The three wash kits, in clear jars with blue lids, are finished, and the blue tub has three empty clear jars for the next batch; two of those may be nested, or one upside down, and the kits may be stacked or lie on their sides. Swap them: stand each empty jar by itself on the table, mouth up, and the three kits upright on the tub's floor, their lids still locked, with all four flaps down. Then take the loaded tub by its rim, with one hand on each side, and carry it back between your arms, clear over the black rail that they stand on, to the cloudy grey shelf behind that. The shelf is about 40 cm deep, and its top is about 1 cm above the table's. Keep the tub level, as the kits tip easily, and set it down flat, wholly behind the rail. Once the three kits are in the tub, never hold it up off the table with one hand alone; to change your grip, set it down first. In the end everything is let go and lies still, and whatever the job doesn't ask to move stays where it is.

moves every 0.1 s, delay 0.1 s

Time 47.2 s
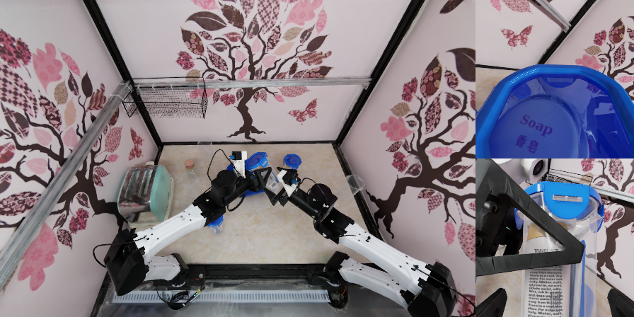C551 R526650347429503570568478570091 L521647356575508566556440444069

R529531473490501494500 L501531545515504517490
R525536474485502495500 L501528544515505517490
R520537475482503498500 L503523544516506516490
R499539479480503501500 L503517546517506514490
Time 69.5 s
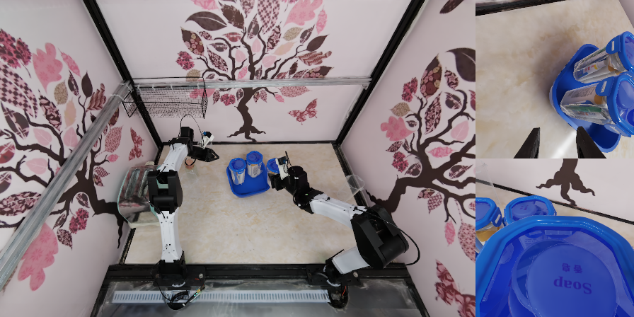C551 R536691381464544582591499541068 L468696409567569528570453447035

R444484513510491507490 L513530499493499502500
R460485517510494506490 L510524496494500501500
R477481512508497506490 L506516495495500501500
R484480507507498506490 L504512495496500500500
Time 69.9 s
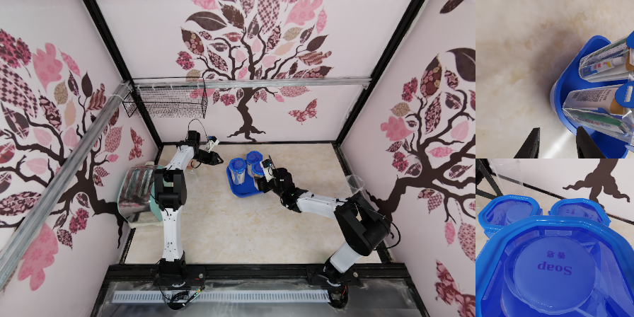C551 R522694383456543579587498550068 L472704410566571524571451449035

R488479504506498505490 L503510495496499500500
R489476503507499506490 L503509495497499500500
R489476503507499506490 L503510494496500500500
R489476503507499506490 L503509494496500501500
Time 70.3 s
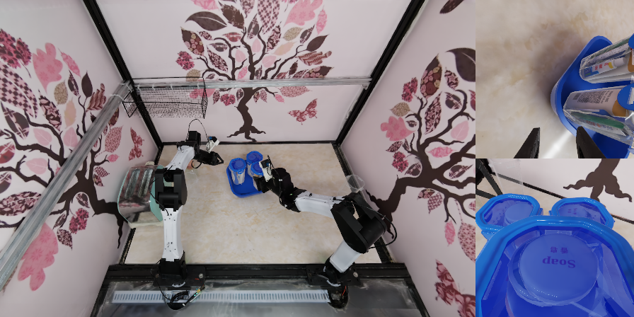C551 R521695383456543579587498550068 L472705410566571524571451450035

R489476504507498505490 L503506495
R492478505506499505490 L502506495
R496479506505500505490 L500505496
R498483505504500504490 L499504496
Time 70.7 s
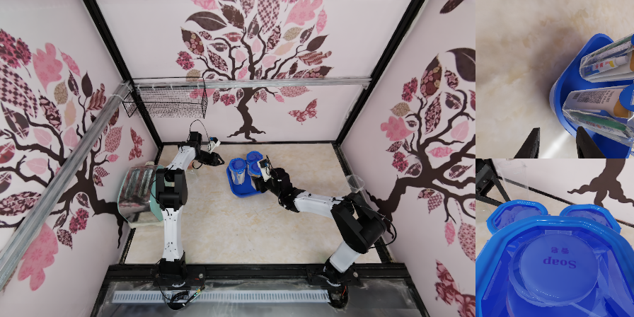C551 R518693383453540579586498552068 L473706409566572523571451450035

R500489503503500503490 L499503498
R501494501 L499501499
R501496501
R501498500
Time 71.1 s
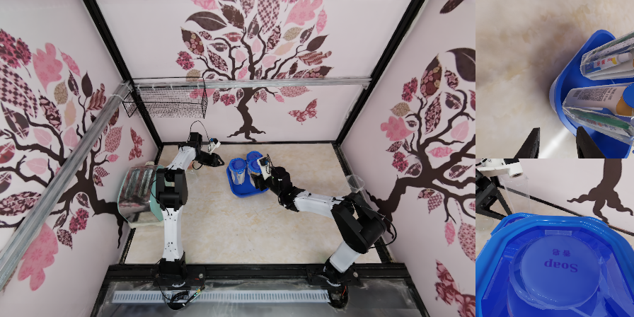C551 R518690384452536580586499552068 L473707408566572522571450451035

hold
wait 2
R500499500502501501490
R499498502504501503490
R498510502505501503490
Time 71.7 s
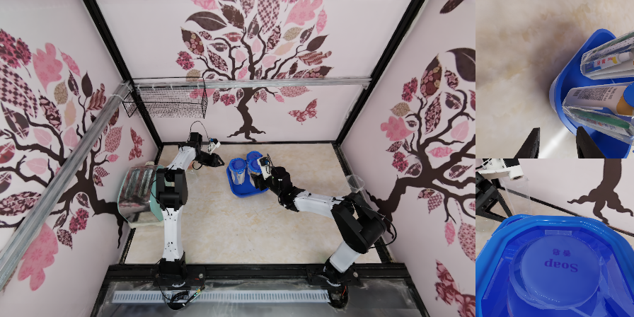C551 R517689384452535580586499552068 L473707408566573521571450451035

R499525501504500503490
R500545500500500500490
R501559499496500497490
R501555499494500496490
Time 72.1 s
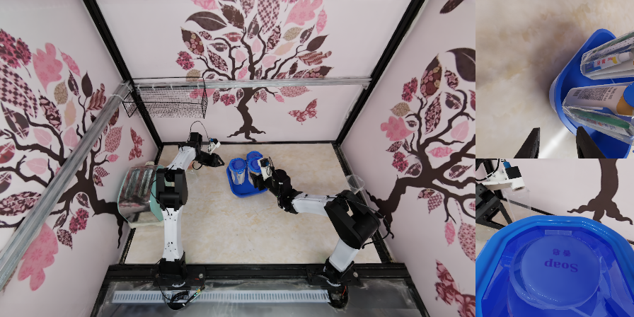C551 R516692386450528582586500552068 L473707408566573521571450451035

R501545498495501496490
R502533498496501497490
R503528496496500497490
R503525495496500497490
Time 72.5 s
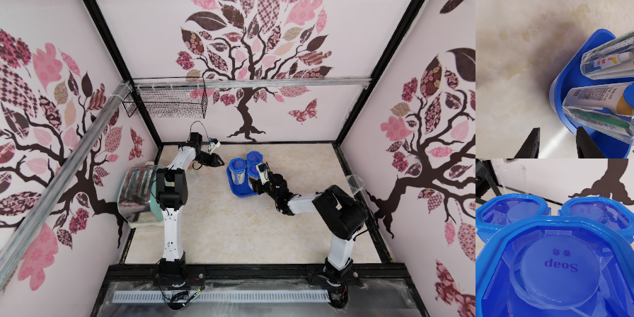C551 R516702386451532581586500552068 L473707408566573521571450451035

R503524495496500496490
R504524495496500496490
R504524495496500496490
R504523495496500496490
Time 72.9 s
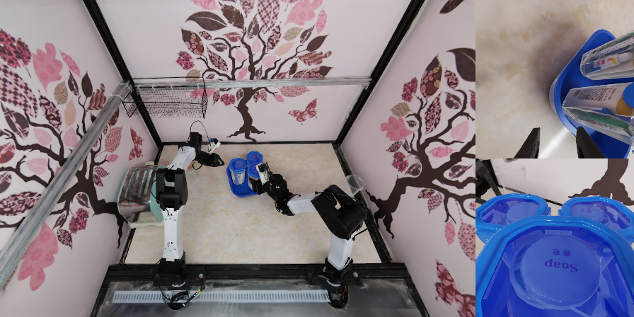C551 R516702386451531581586500552068 L473707408566572521571450451035

R504523495496500496490
R504522495496500496490
R503515496497500497490
R501506498
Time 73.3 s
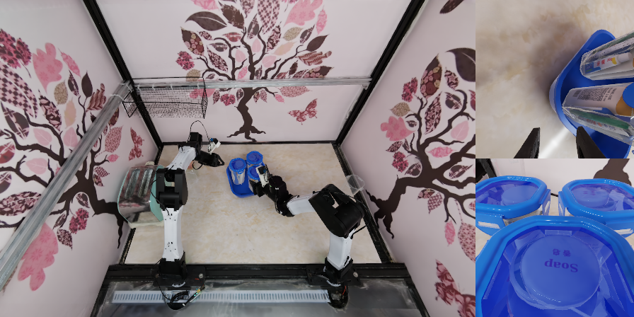C551 R517707385452535580586500552068 L473707408566572522571450451035

R501503499
R501503499
R500503499
R501503499
R501503499
R501503499
R501503499
R501503499
R501503499
R500503499
R501503499499500499517
R501503499499500499517
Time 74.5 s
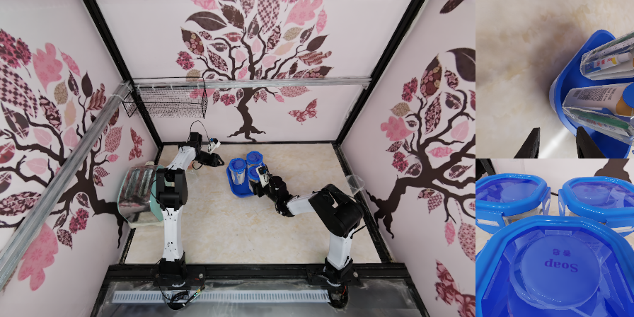C551 R517707385452535580586500552068 L473707408566572522571450451035

R501503499499500499516
R501503499
R501503499
R501503499
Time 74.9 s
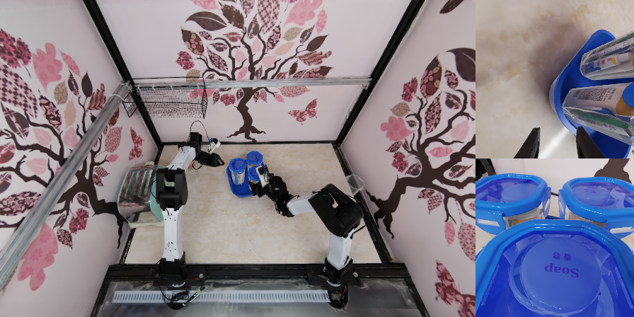C551 R517707385452535580586499552084 L473707408566572522571450451035

R503502495
R506501491
R512497482498501499500
R515489476
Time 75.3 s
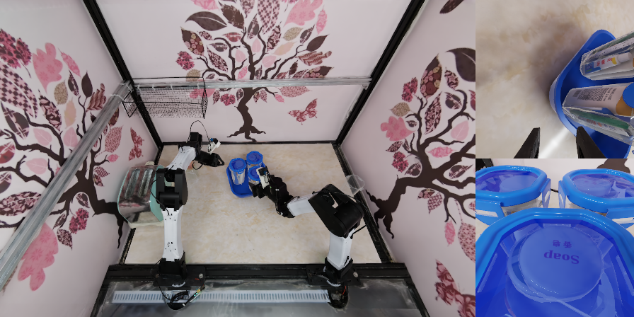C551 R518709383452537580586499552084 L473707408566572522571450451035

R518486470499500497500
R520490466498498494500
R522502465497493482500
R522511464497488472500
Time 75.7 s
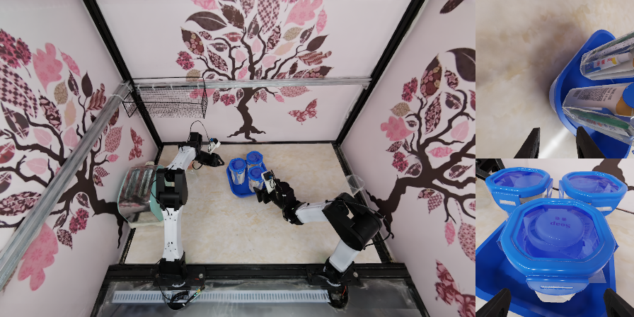C551 R524704374453538579585496552084 L473707408566572522571450451035

R521513468498480461500
R521515470499473452500
R521512474500467450500
R521506479501464451500
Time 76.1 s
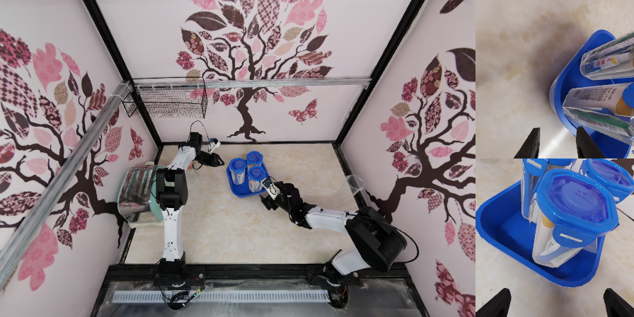C551 R529704365456553572569468565084 L473707408566572522571450451035

R523500484502461454500
R523499484502458457500
R522501486501456459500
R521502486500454462500
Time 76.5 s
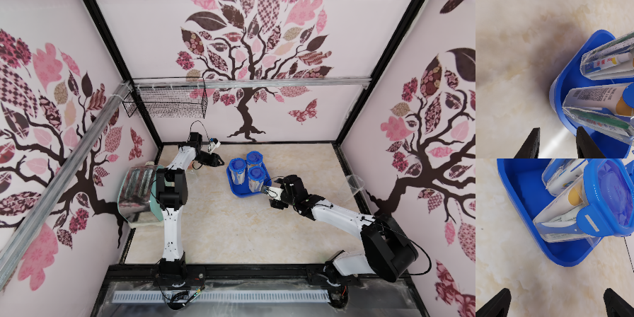C551 R536702364461568561524443579084 L473707408566572522571450451035

R516504490499452465500
R513508494498451467500
R506515500496454471500
R502517502495456475500
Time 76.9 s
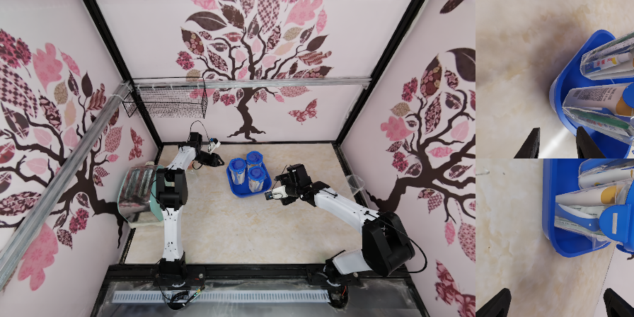C551 R541701366464579549470441575084 L473707408566572522571450451035

R497512505495469484500
R495507508496480491500
R497504502496489496500
R499503497495494499500
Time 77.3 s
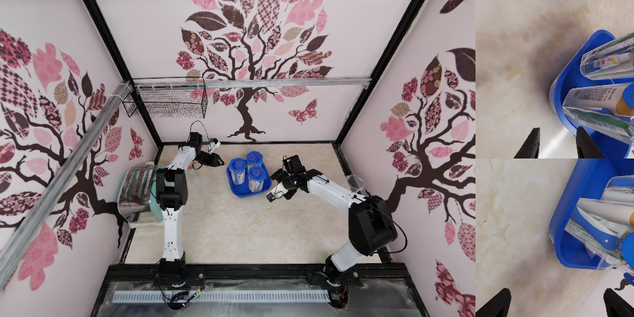C551 R540703371466586539441448562084 L473707408566572522571450451035

R501503493494497500500
R501503493494498501500
R500502494495499501500
R500502495495499501500
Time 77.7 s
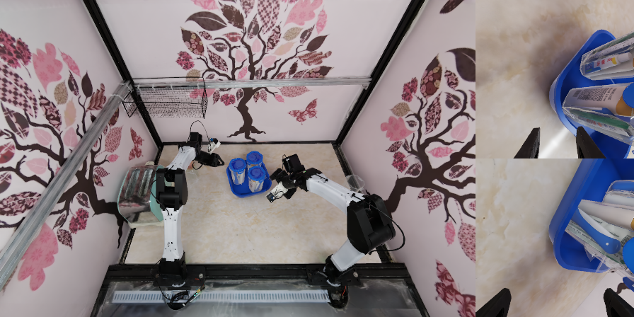C551 R540703371466586538438449560084 L473707408566572522571450451035

R500502496495499501500
R500502497497499501500
R500502497
R500502498
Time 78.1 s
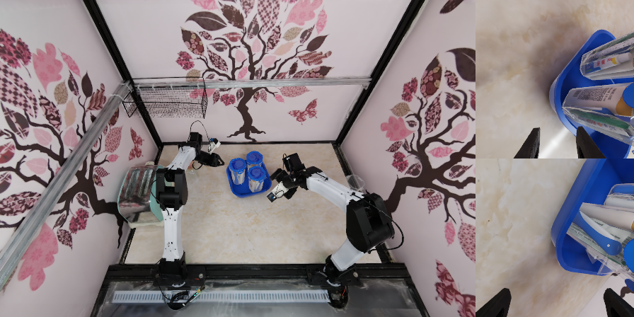C551 R540704371465587534438451561084 L473707408566572522571450451035

R500502499
hold
hold
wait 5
R501501499500501499460
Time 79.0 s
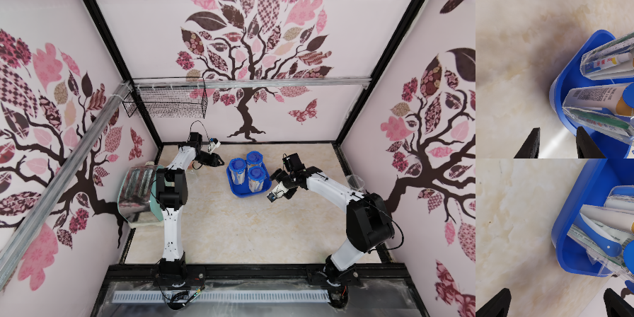C551 R540704370464587534438451561084 L473707408566572522571450451035

R501501500500501500460
R500500500500501500465
R500500500500500500486
R500499501500500500492
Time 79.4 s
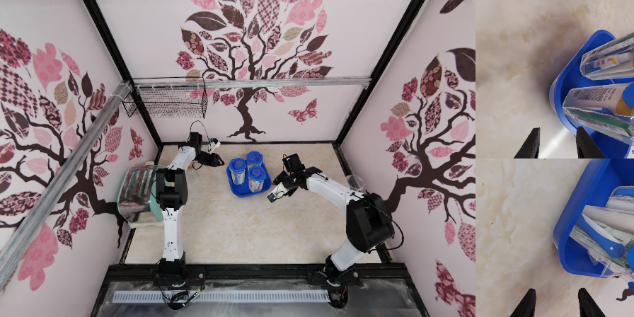C551 R540704370465587533438451561035 L473707408566572522571450451035

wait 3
R498500504501501500500 L502502502501500499500
R496502508502501501500 L505503505502500499500
R492507512503502501500 L510509508
R489512516503502501500 L515515509502500499500
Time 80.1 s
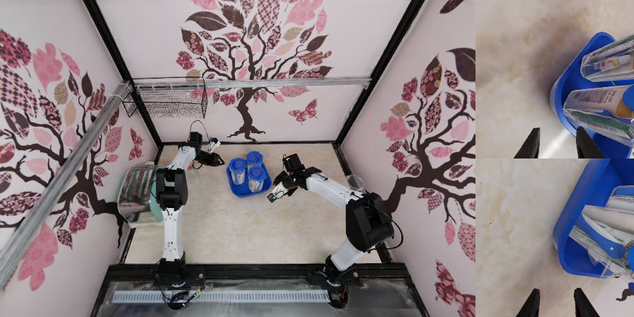C551 R540705371464587534438451561032 L473707410566572523571451451035

R487517516503502501500 L521520508
R486519515503502501500 L522520508
R486519513502501501500 L520521507
R488520511 L517523506
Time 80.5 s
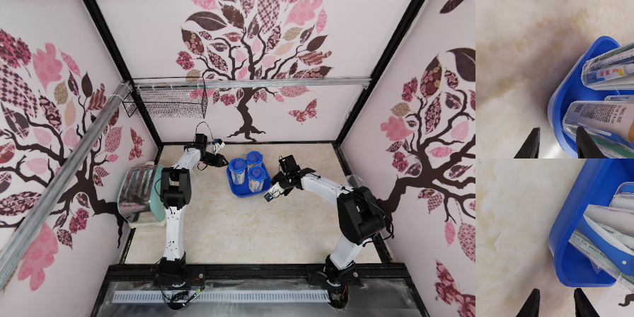C551 R537711375464587535438450561032 L480712412567571523570450449035

R490520508500501500500 L514523504498499501500
R491518506 L512522502
R493513503500501499500 L508517501
R495509501499501499500 L506510501499500502500
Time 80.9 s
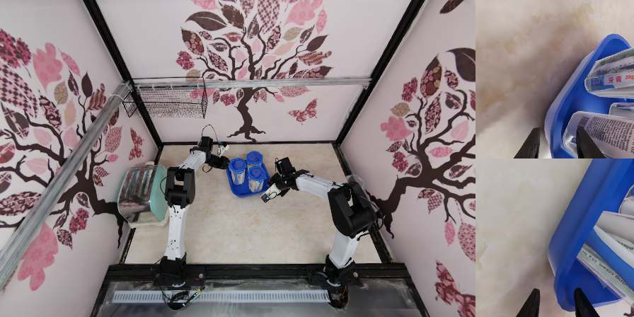C551 R535717377464587534438451561032 L485718412567571522570449450035

R497505500 L502505501
R498503501 L500504501
R498501501 L499504499
R498501501 L499504499
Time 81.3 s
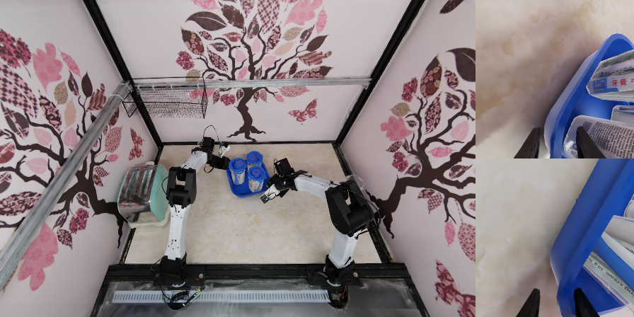C551 R534719377465588533437452561032 L486719413567571522570449450035

R498500501 L499503499
R498500501 L500503499
R498500501 L500502499
R498500501 L500502499
R499499502
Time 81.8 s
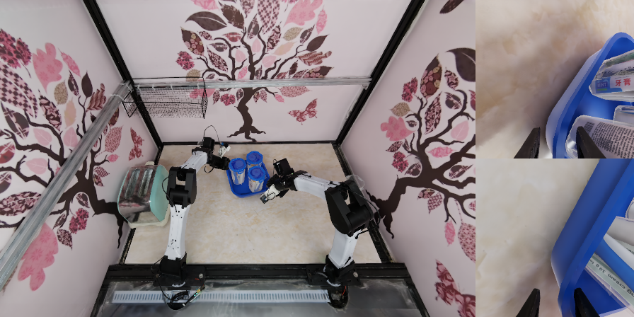C551 R534720376466588533438452562032 L485720413566572522571450450035

R499498502
R499498502
R499498502
R499498501
hold
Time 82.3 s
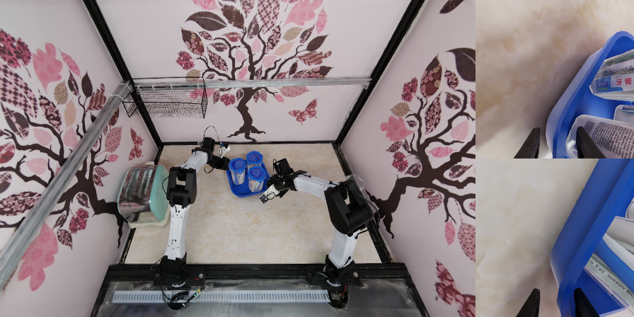C551 R534720377466588533438452562032 L485720413566572521571450450035

hold
hold
R500499500501500500469 L500500500500500500465
R500499501501500500469 L500500500500500500465
R501501499499500500488 L500500500500500500487
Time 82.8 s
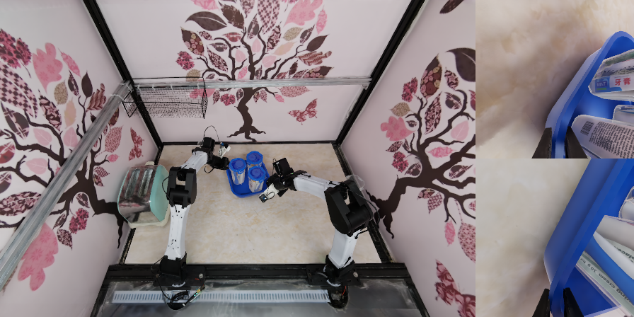C551 R533719378465587535438450560011 L486720413566572521571450450012

R504503497498502500492 L500501499500499499490
R503503497498502500492 L500501499500500499490
R503503496498502500492 L500501499500500499491
R503502495497502500492 L500500497499500499491
R504501493495502499492 L500498495498500499491
R504495492495502499492 L501493494497500500491
R503489492495502499492 L501487492496500500491
R503480494495502499492 L500479493497500500491
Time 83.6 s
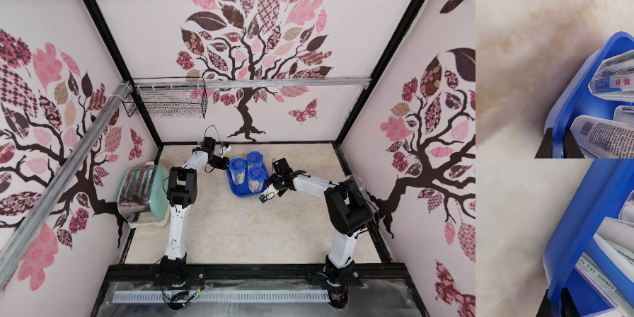C551 R533719377465587534437451560009 L486720413566573521571451449010

R503472497497502500492 L500471494497499499491
R501469502500502502493 L499466499499499498491
R500467506503502503493 L499462503501498498491
R499469508505503503493 L499462505503498497491
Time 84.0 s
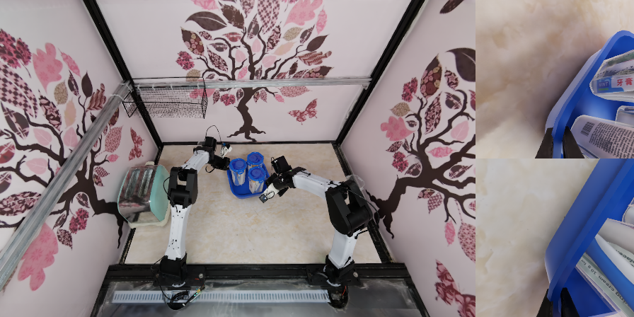C551 R533717375467590528435457562008 L487720411564575518571451450010

R499470510506503504493 L499464507504498496491
R499471512507503504493 L498464508504498495491
R499471512507503504493 L498464508504498495491
R499471512507503504493 L499464508504498495491
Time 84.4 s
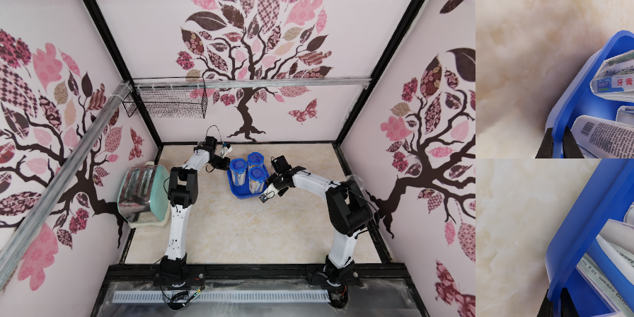C551 R533716374467591527435458563007 L487719410563576517572451450010

R499471512507503504493 L499465508505498495491
R499473513508503504493 L499466509505498495491
R499476514508503503493 L498469510505498495491
R498480514507502504493 L497472509505498496491
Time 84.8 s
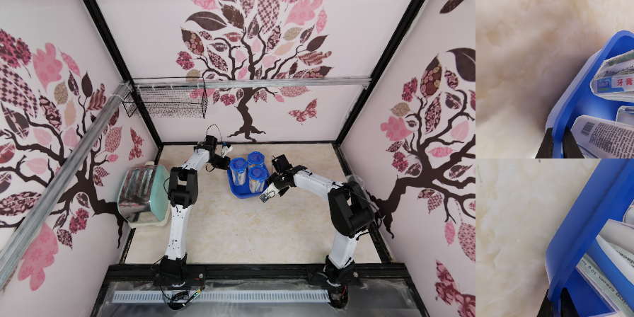C551 R533714374467591527435458563007 L487717410564575516571450450010

R498485513506502503493 L496477507504498497491
R498492510504502503493 L496485504502498497491
R498497507502502503493 L498493503501498497491
R499501506501502502493 L499498502
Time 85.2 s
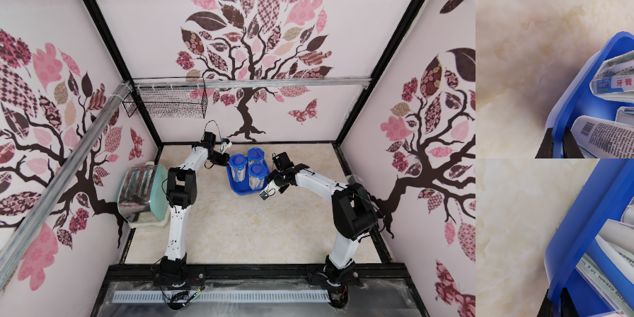C551 R533709376466589532435454561007 L487711412564574520571452449010

R499501505501502502493
R500502504500502502493
R500502503
R501503501 L502502498
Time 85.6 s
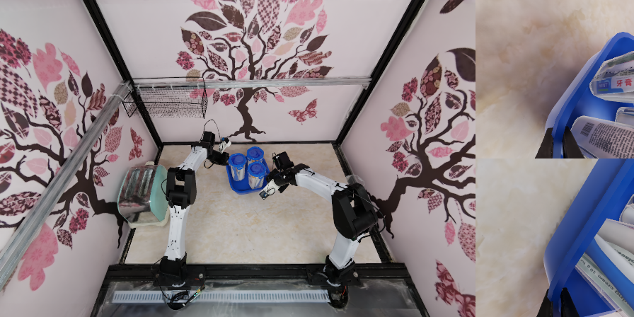C551 R532709377466588533436452560008 L486710413565573522571452449010

R501504500 L502502497
R501504499 L502502497
R501504499 L502501497
R501504499 L502501497
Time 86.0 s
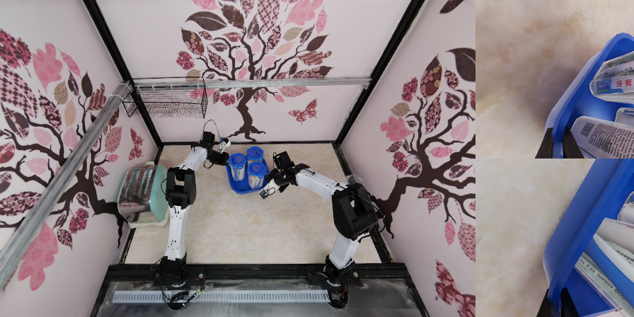C551 R532708377465587533436452560008 L486711413565572522571451450010

R501504499 L502500497
R501504499 L502500497
R501504500 L502500498
R501504500 L502500498
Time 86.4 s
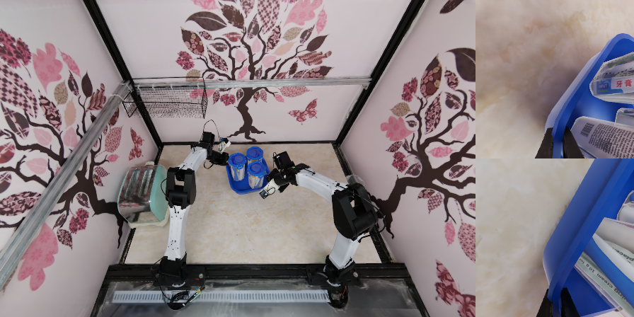C551 R532708377464587533437451560008 L486711413565572522571451450010

R503501495498502499493 L502495495
R505497490497503498493 L503491493
R506488480497504498493 L504480485501502500491
R508478470498505498493 L507470478503502500491
R509476455499506498492 L511465465505503499491
R512478445500507497492 L514467458507504499491
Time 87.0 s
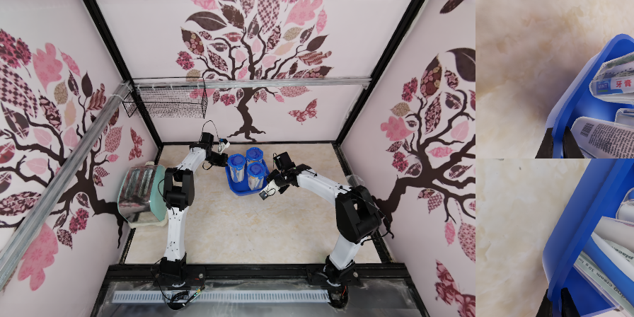C551 R532705372463587532439451562009 L485708408565573521572450452010

R515490434499509496492 L517479448506504499491
R518500428497510495492 L519490443505505500491
R521507423496511494492 L519497438503505500491
R524509422496513492492 L519498437503504500491
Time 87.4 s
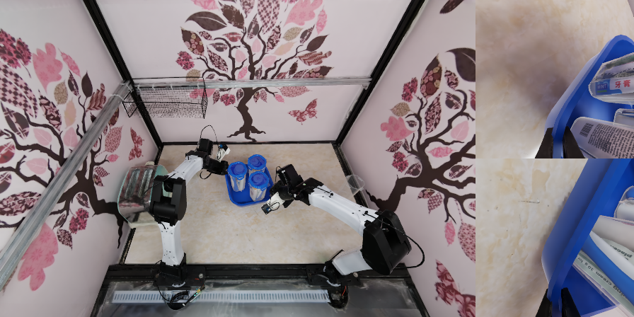C551 R533699352462586534442449563009 L487701388566572521571450450010

R526508424498514491492 L519497437504504500491
R529508427499515491492 L518496438504504500491
R530509433500516491492 L518497442504503500491
R531509439501516491492 L518498445504503500491
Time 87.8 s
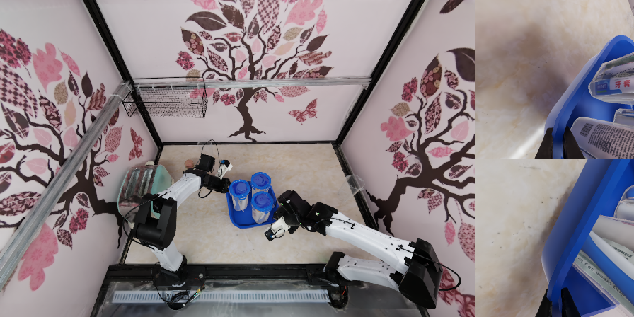C551 R534698325463587534444450566009 L490701363566573517569449449010

R530509447502516491492 L516499451504503500491
R529508454504516491492 L516498456504503500491
R528508460505516492492 L516498462505502500491
R528507465506516492492 L516498465506502500491
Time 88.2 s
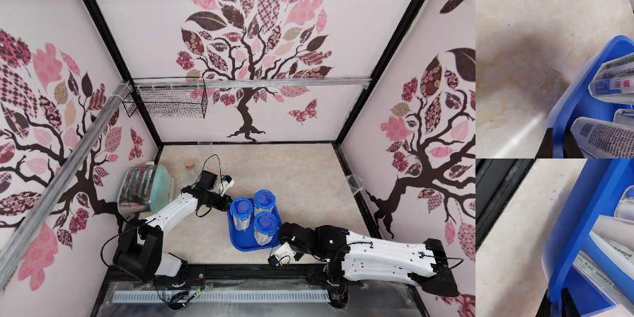C551 R535698303463587532446452569009 L491702342566574513568448449010

R528506467507515493492 L515497467506501501491
R528504469508515493492 L515496469507500500491
R527502468509515493492 L515495469507499500491
R526501466509514493492 L514495469507497500491
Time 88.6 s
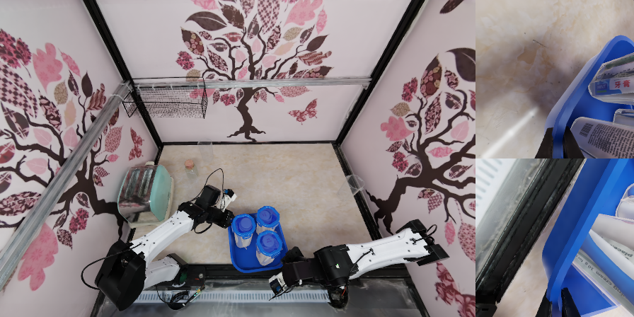C551 R536699285464588531449454573009 L493703325565575510568448449010

R526500463510512493492 L514494467508495501491
R526500460511510493492 L514494467509493501491
R526500460512507492492 L515493469510492500491
R526499462513505492492 L516491472511492499491
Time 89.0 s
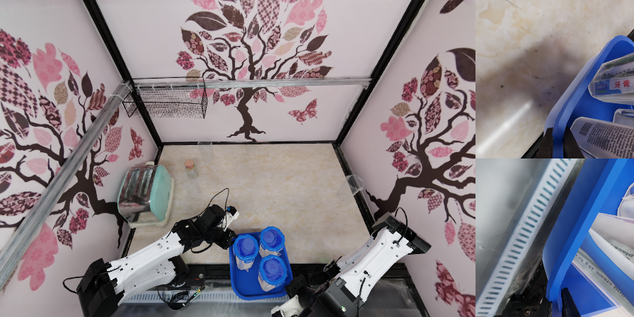C551 R536700264466589530453456577009 L495703306565576506566447447010

R527499467515503491492 L517489477513491497491
R528499471516502490492 L519487480514490496491
R529498474517500490492 L521485481515489494491
R531498475518500489492 L523484481515489493491
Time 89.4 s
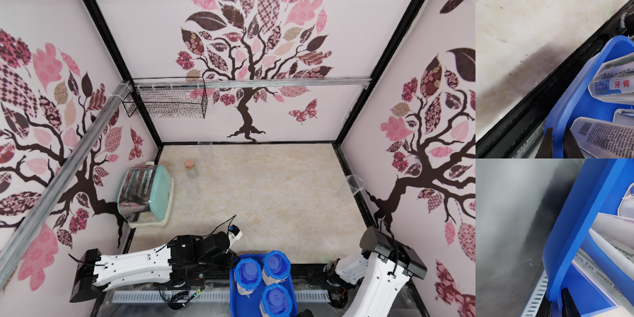C551 R536700243466589530458457580009 L496704287564577502565447445010

R531499473518499489492 L527482477514489490491
R532501471518498489492 L532480474514490488491
R532509471517496489492 L535485471514491486491
R532516472517494489492 L538487470514493484491
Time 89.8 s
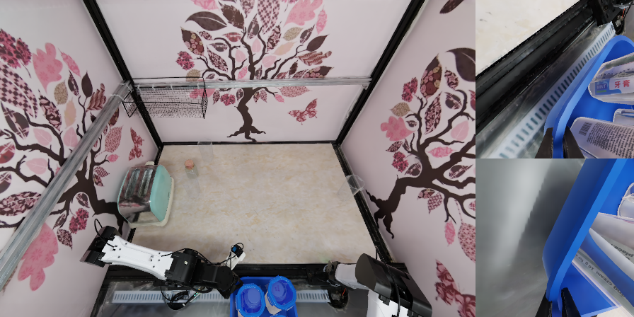C551 R535701224466590529462459583009 L498706269563578497563447443010

R530525485518492489492 L536495480515494484491
R528531495518490489492 L534502489515495483491
R528531510518489489492 L531505501516495483491
R528530517519489488492 L528507507516496483491
